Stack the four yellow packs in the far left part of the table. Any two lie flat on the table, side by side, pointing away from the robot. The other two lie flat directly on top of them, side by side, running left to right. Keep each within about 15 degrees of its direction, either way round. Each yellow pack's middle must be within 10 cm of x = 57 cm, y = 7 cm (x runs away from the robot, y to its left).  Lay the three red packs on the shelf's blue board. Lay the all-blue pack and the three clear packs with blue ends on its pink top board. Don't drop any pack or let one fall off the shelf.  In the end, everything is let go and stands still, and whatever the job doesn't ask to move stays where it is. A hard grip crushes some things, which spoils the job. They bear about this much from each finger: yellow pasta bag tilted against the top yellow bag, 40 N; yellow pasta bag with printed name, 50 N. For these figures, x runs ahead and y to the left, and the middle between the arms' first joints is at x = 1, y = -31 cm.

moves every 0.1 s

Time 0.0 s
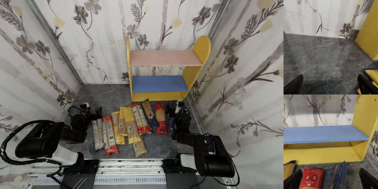C550 R562655358499512599600503500094 L409668356515518597598485488095

R503509493494504501500 L499506495493498500500
R507517487487508501500 L497512490487496499500
R508519479483511502500 L498510485483495499500
R507520473481511502500 L499508483481494499500
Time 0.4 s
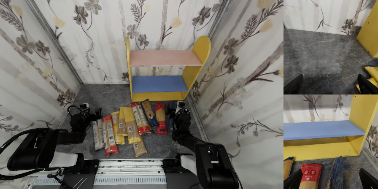C550 R563656354505520598600503495094 L409668353512526596598483492095

R505526470478512503500 L500510481478494499500
R505531468475512504500 L499510482477493499500
R505534467473513504500 L498509481476493499500
R505530466473513504500 L498510478474492499500
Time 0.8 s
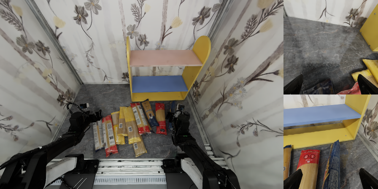C550 R562662345511539591599505486094 L410668348509543590598481499095

R504528465472513504500 L499511474472491499500
R503529462471512503500 L500511471470491499500
R502527466474510502500 L500512466466490498500
R501524470478507500500 L500512461463490498500
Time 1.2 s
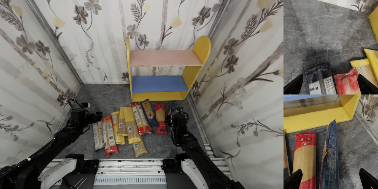C550 R561668337516560578597503478094 L412669342505565576598481510095

R502515479485504499500 L501514454459489498500
R503507488492503499500 L502517448455489498500
R503500494497502499500 L503522443451488498500
R502496498 L504522441450488498500
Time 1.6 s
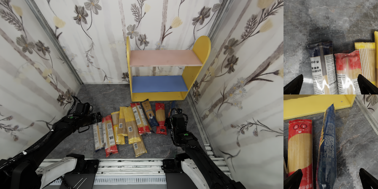C550 R561672333517568571597500476094 L414671332502589546596485525095

R502494500 L504521444453490499500
R502493501 L504518447457491499500
R502493501 L502512458467494500500
R501495501 L501506468476496501500
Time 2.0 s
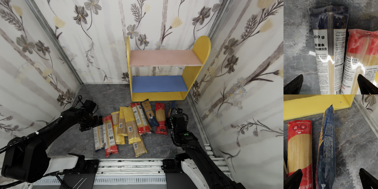C550 R561671333518568571597500475094 L415677321500599510593496536095

R501497500 L500500478486498501500
L500497485491499500500
L500497488493499500500
L500496490494499500500
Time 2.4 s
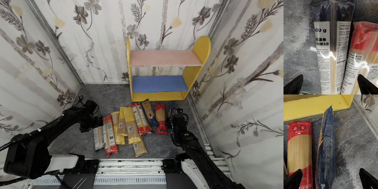C550 R562671332519568571597500475094 L416678319500600505593498537095

L500496491495499500500
L500496492495499500500
L499497493496499501500
L499499494496499501500
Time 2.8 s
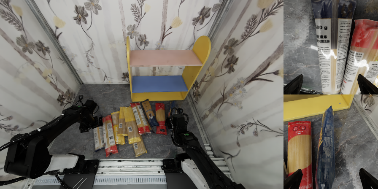C550 R562671333519568571597500475094 L416677318500600502593499537095

L499500495
L500500497
hold
hold
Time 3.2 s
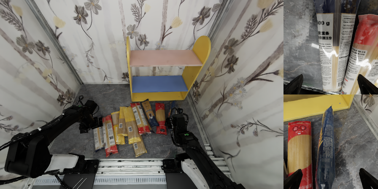C550 R562671333519568571597500475094 L416677317500600500593500538095

hold
hold
hold
R498504507501501500473 L497505503502501500500
R496507513503502501473 L495511505
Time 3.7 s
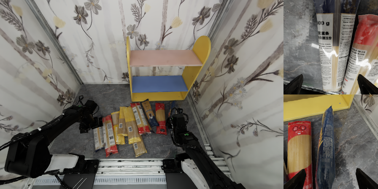C550 R561671333519568571597500475075 L416677317500600500593500538095

R495519516504502501485 L494514504
R494528517505501501500 L493518501
R497536510504501501500 L493515499
R498536505503501501500 L495511499
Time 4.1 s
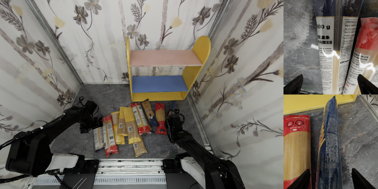C550 R560682336519569570597499474068 L415680318500600501593500538095

R499526503504501501500 L496516501
R499519503504500500500 L497524500
R500511502503500500500 L496531498
R501507500 L496532497500502500500
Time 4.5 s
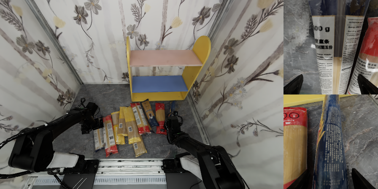C550 R560687337519568571597500474068 L415685318500600500593500537095

R501504498501501500460 L489523495501503500500
R501506496500500500460 L481515493501504500500
R501506496500500500460 L475509491501503500500
R502506496500501500460 L473506489501503500500
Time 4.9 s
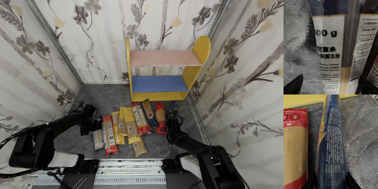C550 R560687337519568571597500475039 L411689317502600501593498537095

R502506496500501500461 L473505486500501502500
R502506496500501499462 L475505485499500502500
R502507495498501499462 L487502487498500502500
R502508494497500499490 L496499489497500503500
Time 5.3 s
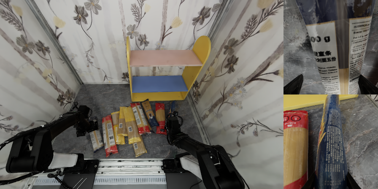C550 R560687337519566573597501474039 L405689316503600502592497538095

R503501492495500499490 L501487489497498503500
R503495490494500498490 L501476489497496503500
R503483489494501498490 L506468496498490502500
R502471491495501498490 L511466503500485502500
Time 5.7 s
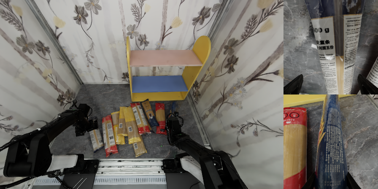C550 R560686334519569570597499474038 L407682316501600501591498542095

R500458495498500499490 L513475503499487501500
R498448499 L512484500499489501500
R494435503504496501490 L505493496499493501500
R490423509508492502490 L502498496499497501500
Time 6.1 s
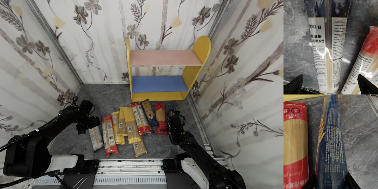C550 R560678329519575563597496476038 L411677317501600501587499549095

R494411512512487503490 L499499497
R500404512514482503490 L498499498
R510408511515481502490 L498499498
R513414511516481501490 L498499499
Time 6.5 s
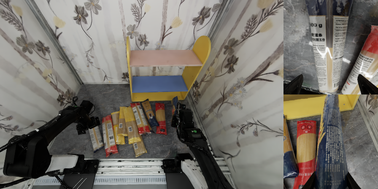C550 R563658330510574567599501485038 L411677317501600500587499550095

R512419510517480500490 L498499499
R510420511518479499490 L498499499
R510415512520478498490
R511412514522478497490
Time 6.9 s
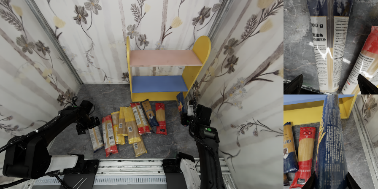C550 R573645330502572569600505492038 L411677317500600501587499550095

R513412513522480497490
R515414511521481496490
R513427509518486495490
R510439508516491495490
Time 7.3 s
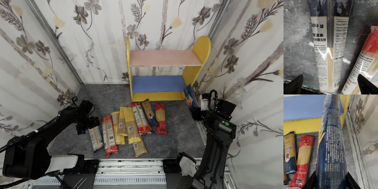C550 R584631331500568574600505495038 L411677317500600501587499550095

R499453506514491495490
R491460506513490496490
R489461507514490496490
R491459508515491496490
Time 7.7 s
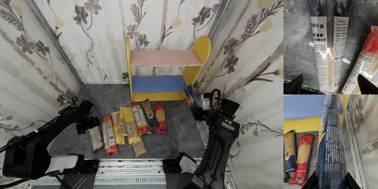C550 R584631330499569572600506496038 L411677317500600501587499550095

R492458510516492496490
R492457510516492495490
R492461510515492496490
R492469508513493497490
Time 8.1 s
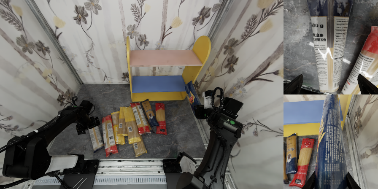C550 R584624332498564577600504500038 L411677317500600501587499550095

R493479506510495498490
R495489503506497499490
R497495502503498500490
hold
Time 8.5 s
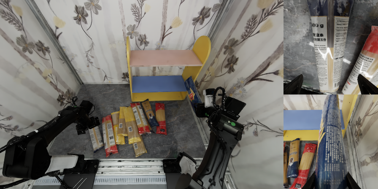C550 R582620333496558581600502504038 L411677317500600501587500550095

hold
R501502500
R502503500
R501494499 L499507503501501500490
R500485499500499501490 L498514505502501500490
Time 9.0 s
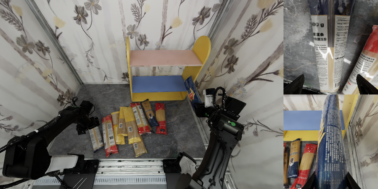C550 R582619333495557582600502504038 L411678316500600500587500550088

R502466499501499502490 L497524506502501500494
R503453498501499503490 L496531509
R502451497501499504490 L496535510
R500455496499499504490 L497535510
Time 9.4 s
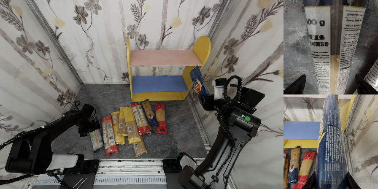C550 R585600334498551586600498504038 L410687315500600499587501550085

R498464495497498506490 L498527510
R499471495495499507490 L499519510503500500500
R500477495495499508490 L499513510
R500480495495500508490 L499510507
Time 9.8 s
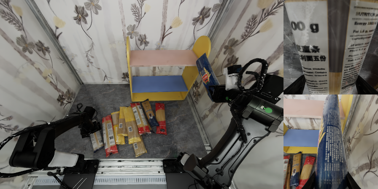C550 R587583334498547588600497504038 L410693315500600500587500549085

R500483495494500508490 L498508505
R500485496494500508490 L498506504
R503488500495502508490 L498504503
R506491503495504508490 L498504503
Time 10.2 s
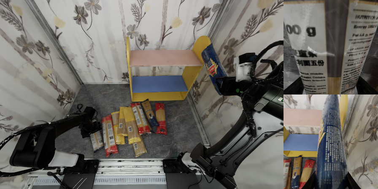C550 R588571334499545589600495504038 L410693316500600501587500549085

R510490520499505507490 L498504502
R514488536503507505490 L498503502
R513496556504507504490 L498503502
R513499571506507503490 L499502501
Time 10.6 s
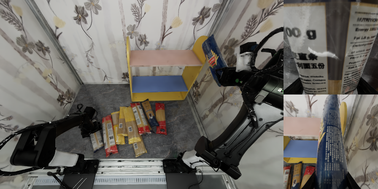C550 R588566345497540591600497505038 L410694316500600501587499549085

R513505582507507503490 L499502501
R514510588506508503490 L499502501
R513515590505508503490 L499502501
R511516589504508503490
